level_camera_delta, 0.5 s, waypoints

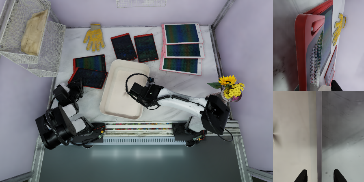R 38 832 215, -9 97 22, 97 14 -20, 34. L -365 857 332, 13 44 89, 3 -90 44, 33. Camera 911, -1 95 30, 100 1 0

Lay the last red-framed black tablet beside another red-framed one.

R500486501501500501501 L496521481463501506501
